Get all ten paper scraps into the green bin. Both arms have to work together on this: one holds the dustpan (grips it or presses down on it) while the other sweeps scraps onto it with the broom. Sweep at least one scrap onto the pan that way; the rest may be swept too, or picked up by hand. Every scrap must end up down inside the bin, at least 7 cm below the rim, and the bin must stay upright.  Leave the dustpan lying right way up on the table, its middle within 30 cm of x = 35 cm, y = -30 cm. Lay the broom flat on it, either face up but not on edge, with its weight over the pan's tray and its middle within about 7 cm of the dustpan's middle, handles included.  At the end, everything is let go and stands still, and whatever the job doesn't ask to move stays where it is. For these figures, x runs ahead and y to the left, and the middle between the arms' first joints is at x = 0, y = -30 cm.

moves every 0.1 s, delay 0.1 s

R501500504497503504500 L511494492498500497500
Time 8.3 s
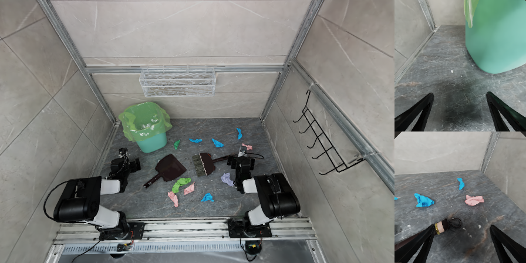C551 R565707375519539590598495481095 L397713368483553583598501519096

R503500508493506509500 L522487484496501494500
R503498509494506508500 L520486485497500494500
R503496510494508510500 L522491481494499492500
R505502508491510512500 L523504475489497490500
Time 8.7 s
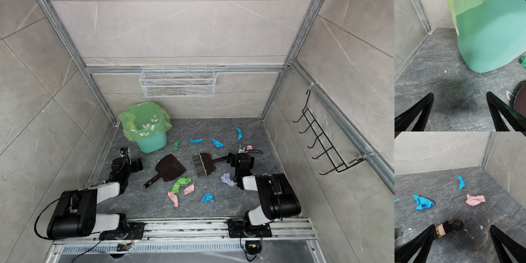C551 R565707377520544587598499478095 L403708365488553584599497515096

R507503509489513514500 L531505470487497488500
R508502511489514514500 L532501470487496487500
R509506508487516514500 L530502469486495487500
R509511505486516514500 L528502470485494488500
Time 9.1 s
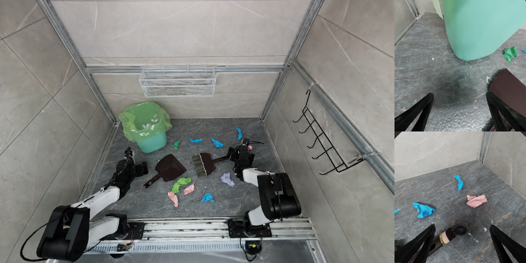C551 R565705382522553582595509469095 L415708357497562578598487514096

R510513504485517513500 L527502469485493490494
R510512503485518512500 L527501469484492491494
R510510504486519512495 L526500468484491492491
R510509503486519511495 L524500468485490493494
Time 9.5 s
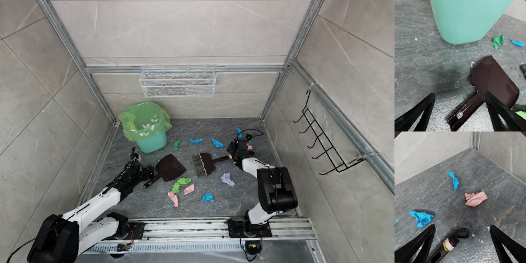C551 R566705386525565571588516455095 L428708348505573568596478515089

R511510502486520510493 L523500467485489495491
R511510501486520509500 L522500467485489496494
R511510501486521509495 L521500468484488498490
R511510500486521508500 L520502469484487499493
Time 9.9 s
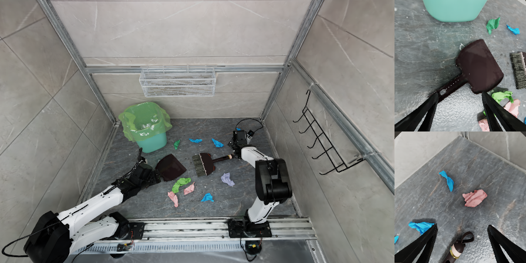C551 R568706391528575560577519440087 L440708339510581557594474521078

R511509500486521507495 L520504468484486502490
R511510499486522506500 L519504468485486503493
R512510498486522505495 L519503469486485506490
R512511496485522504500 L518502469488484508493
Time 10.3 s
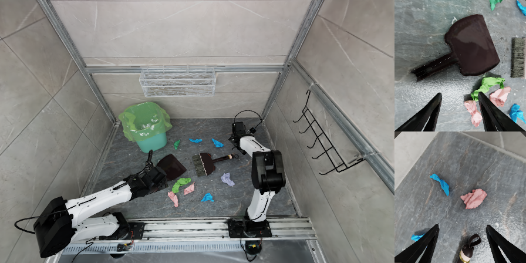C551 R569707396531584545562519423080 L453709328508590542592477531063

R512511495485522503500 L518502470490484510493
R512511494485523502500 L516502470492484512500
R510510490487517500500 L503501480496486511500
R511510488488516499500 L500500483499487512500
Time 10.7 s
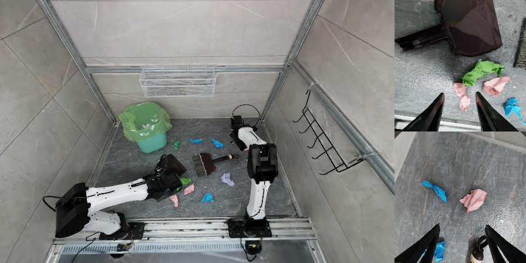C551 R570708400533588533548515413079 L464710320501594533591485539057

R511509487488515499500 L498500484500489512500
R511508492489515499500 L501500485501490513500
R510507490490512498500 L497499488501493511500
R509507488490511498500 L493498491502493511500
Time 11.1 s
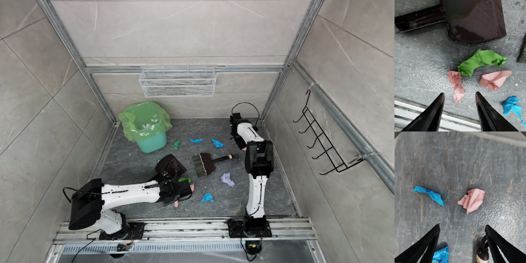C551 R572710402535591523535510407079 L470711315493595531588491546057

R508507487491510497500 L491498493503493511500
R509506490492509497500 L493499493504495511500
R509507489492508497500 L492499494504496510500
R509506490492507497500 L491498495504496510500
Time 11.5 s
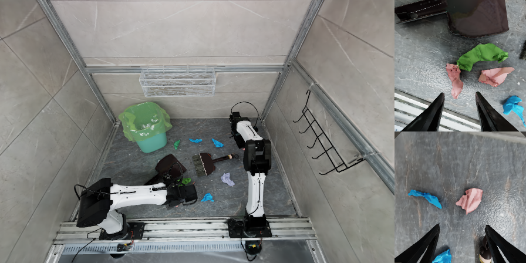C551 R572710401536592518529507405079 L472712312489594531587494549057

R509506490492507497500 L491498496504496510500
R508505491492507496500 L492498496504496510500
R508506490492506496500 L491498496503496511500
R508505489492505496500 L488497498503497510500
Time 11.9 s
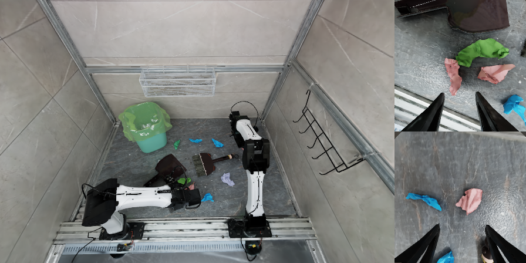C551 R572711402536592514525505403079 L475713310486594532586495551057

R508505487493504497500 L486496500503498509500
R507504488494503497500 L483496501503499509500
R507504489494503497500 L483496501503499509500
R507504489494502497500 L484496501502499508500
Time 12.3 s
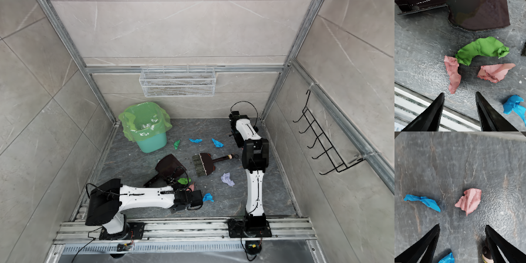C551 R572711402537592512523504403079 L476713310485593532585496552057

R506504491495502497500 L484496501502499508500
R505503494497501498500 L486497501502500508500
R502501497 L489497500501500506500
L493499500501500504500
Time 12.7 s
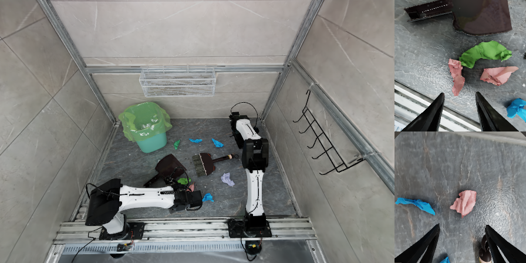C551 R574712400539592508521499402079 L473712310480592534585499553057

L496500500
L498500500
hold
hold
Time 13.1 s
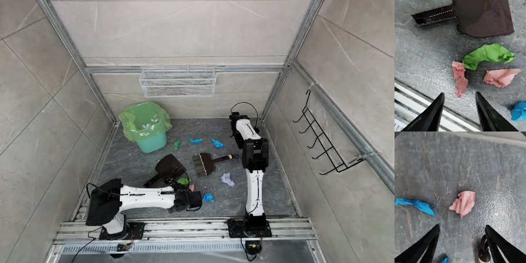C551 R574712400539592508521499402079 L471712310478591534585501553057

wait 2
R508502500500505504495 L499502503497498498500
R516503500500511509495 L496503506495496496500
R521505501501516513500 L496505507493494495500
R519507500501518516500 L495507507492493494500
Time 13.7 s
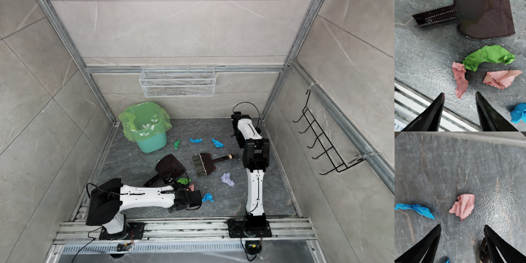C551 R578712400537593506515500401075 L471712311477592533584501555057

R510508498501518518500 L497509503491494493500
R501510498501517519500 L498510500491495493500
R495511498501517520495 L500511498490495492500
R491511499501518520495 L502512498490495491500
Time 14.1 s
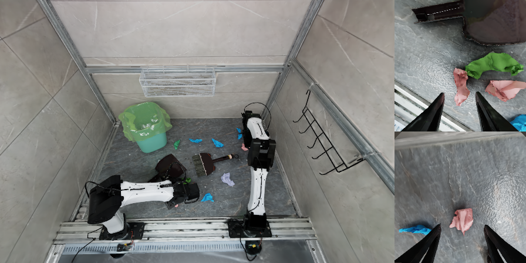C551 R586714401525597501495503400073 L469714314477594526579502561057

R489512499501518520500 L502515498491495491495
R490512499501519520500 L503517497491495491495
R490519499501515517500 L503520498493497492500
R490525500501511514500 L503522499495499493500
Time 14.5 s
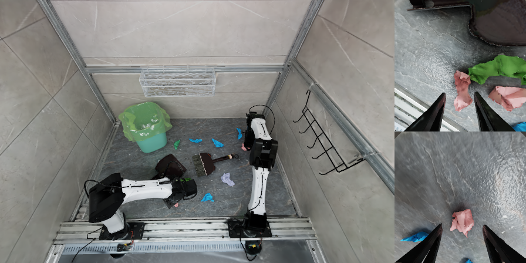C551 R585718400510599499477501403070 L468718314481596519575502566052

R489524501501506510500 L503521498496500495500
R490521501500503507500 L504518498497501496500
R492516503501502505500 L505515499497501496500
R493513502501501504500 L504514499497501497500
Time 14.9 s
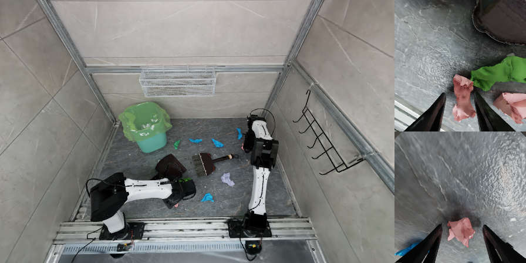C551 R584724400503600499470500405070 L468723314483597517575501567052

R493510501500501504495 L502512498497500497495
R493507500500500504495 L501509497497500498495
R493506500500500504495 L500507497497500498495
R493506501500500504495 L500506497497500498495
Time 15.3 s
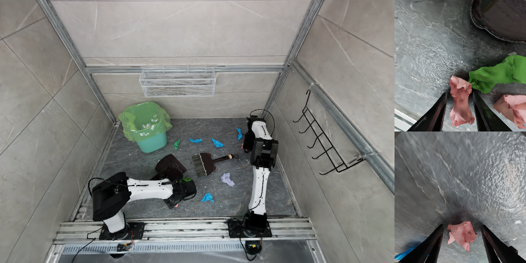C551 R584725400503600499469500405065 L469725315484597518575500566047

R494506500500500504495 L500506497497500498495
R494506500500500504495 L499506497496500498495
R494506500500500504495 L499506497497500498495
R494506499500500503495 L499506497497500499495
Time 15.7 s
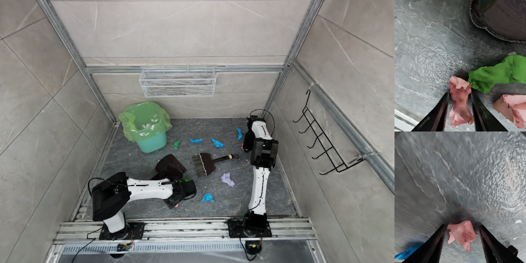C551 R584725400502600499469500405058 L469725315485597517575500567039

R496506498499500502495 L499506497497500499495
R497506498499500501495 L499506497498500499495
R498506498499500501495 L499506497498500499495
R499506498499500501495 L499506497498500500495
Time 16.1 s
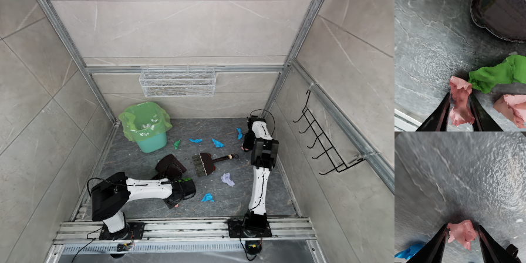C551 R584725400500600500469500405052 L469725315485598516575500566033

R499506498499500501495 L500505497498500500495
R499506497498500500495 L500505498498500500495
R499506497498500500495 L500506498498500500495
R499506497498500500495 L500505498499500500495
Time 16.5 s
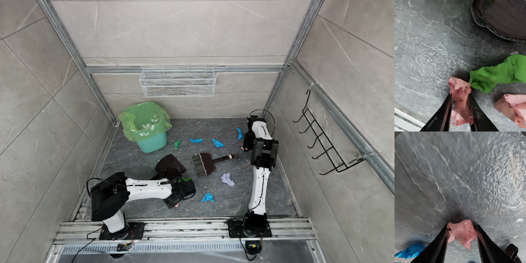C551 R583725400500600500469500405044 L469725314486598516575500566026

R500506497498499500495 L500506498499500500495
R500506497498500500495 L500506498499500500495
R500506497498500500495 L500505498499500500495
R500505498498500500495 L499505498499500501495
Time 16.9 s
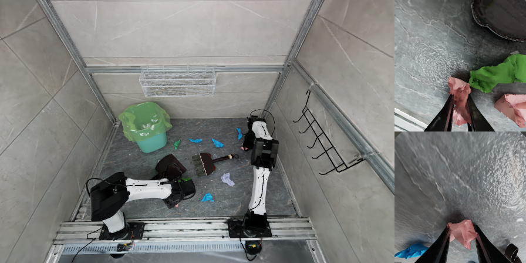C551 R583725400500600500469500405039 L469725314486598516575500566021

R500506498498499500495 L499505498499500501495
R500505498499499500495 L498505498499500501495
R500505498499500500495 L498505498499500501495
R500506498498500500495 L499505498499500501495
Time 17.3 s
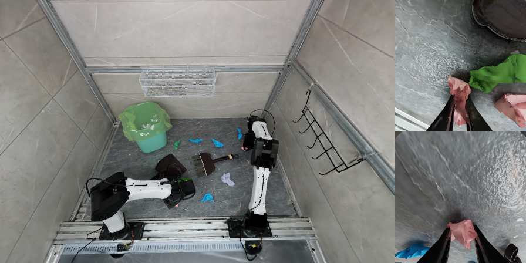C551 R583725400500600500469500405036 L469725314486598516575500566018

R500499497498499500509 L499499498499500501509
R500493498 L498493498
R495479498 L497479503
R490466496 L496466509
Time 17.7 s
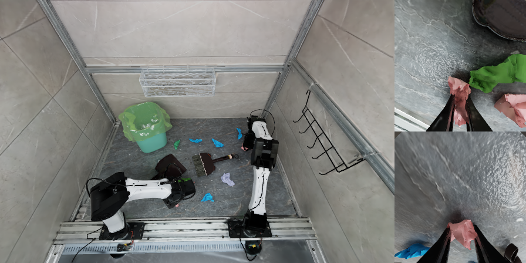C551 R583725400499600499469499405036 L468725314486598515575501566018

R479454493 L491454520
R469446492 L489444529
R474451493 L490454522
R485454497504501499500 L492468510501503501500
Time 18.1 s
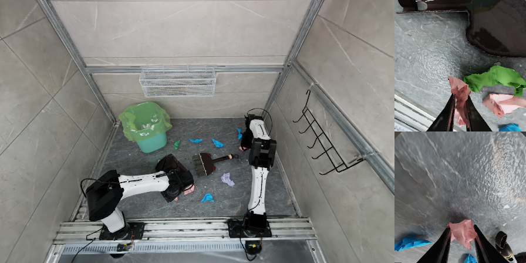C551 R577722398499600494470494405036 L466716320486598513573501569017

R498459501506502499500 L494480501501503502500
R504465502506502498500 L497483500501503501500
R504467502506501498500 L500483501502502500500
R504467502506501498500 L501483502503502499500
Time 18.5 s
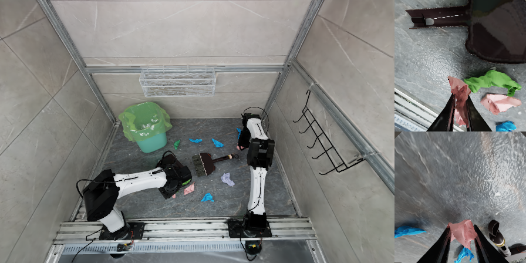C551 R574719397499600493470493405036 L464714321485598512574503568017

R504470503506501498500 L502484502503501499500
R503478503505500499500 L501488502503501499500
R503491501 L500494502
R501503499 L499499502
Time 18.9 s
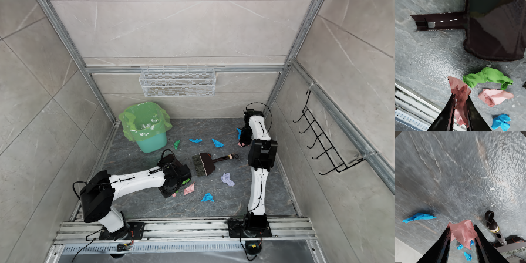C551 R574709398499600500469500405036 L465710322486598513574501567017

R501507499
R500507499
R500507499
R500507499
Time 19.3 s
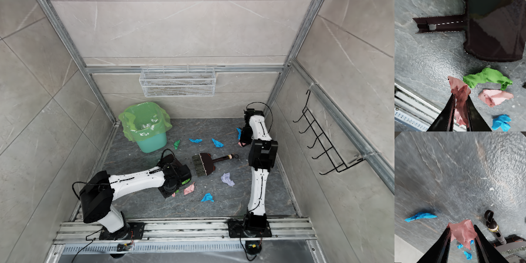C551 R574709398499600500469500405036 L464710322485598514574501567017

R500506500
R500505500
R500504501
R500504500
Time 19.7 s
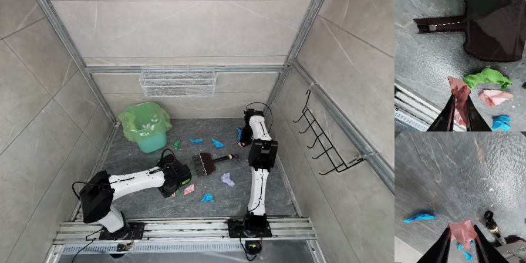C551 R574709398500600500469500405036 L464710322485598515575501567017

R500504500
R500504500
R500503500
R500503500
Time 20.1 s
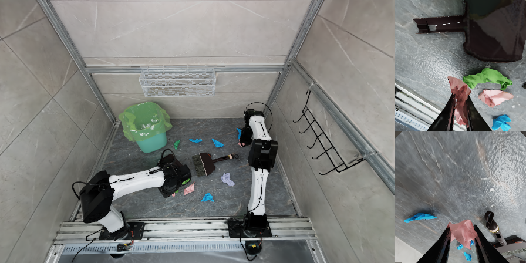C551 R575710398500600500470500405036 L464710322485598515575501567017

R500503500
hold
hold
hold
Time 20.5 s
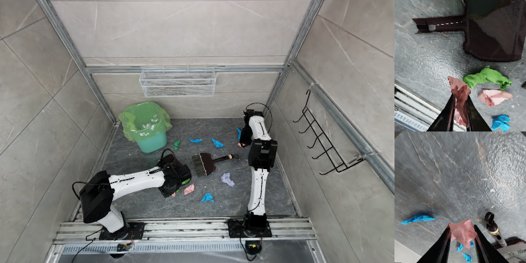C551 R574711398499600499470499405036 L464710322486598515575501567017

hold
R488501506501499502540
R477503511501497504540
R468507515502495507540
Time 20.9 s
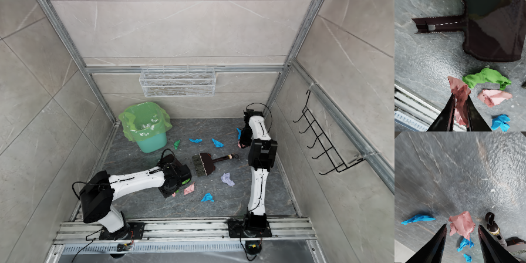C551 R574711398499600499470499405065 L464710322486598515575501567017

R460510515502493509521
R463510511501492511511
R471509510502493511500
R481509507503493511500
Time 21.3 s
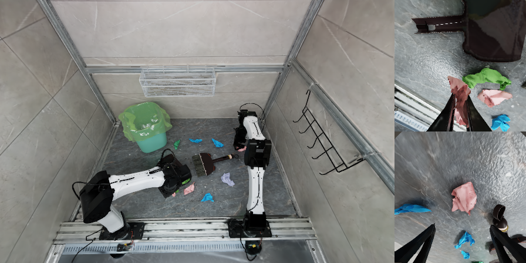C551 R565715402493600499476498403095 L464710322486598515575501567017

R486509505504492512500
R487519504504493511500
R488525504504494510500
R491520505504496507500
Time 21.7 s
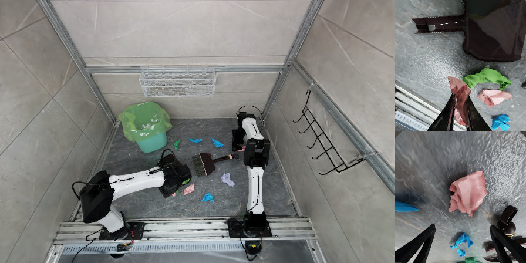C551 R561721402485599499483496401095 L465710322486598515575501567017

R493511508505497505500
R495507508505499504500
R495509504502499503500
R495508501501500503495
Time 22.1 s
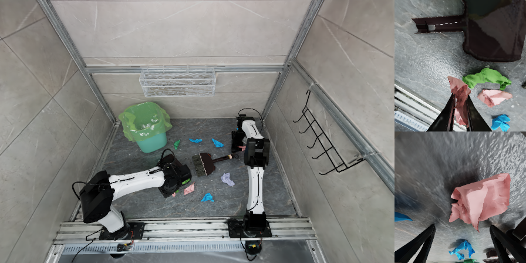C551 R561725403482598501486499401095 L464710322486598515575501567017

R495507499500500502495
R495507498499500502495
R495507497499499502495
R495507497499500503495
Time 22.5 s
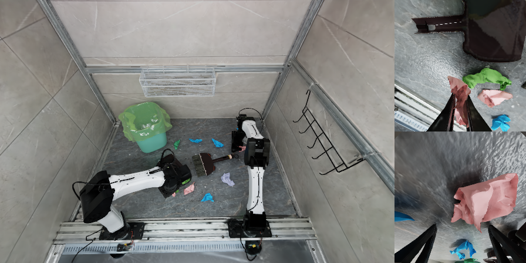C551 R561725404482598502486500401089 L464710322486598515575501567017

R496507497499500503495
R496507497499500502495
R496507497499500501495
R497507497499500501495
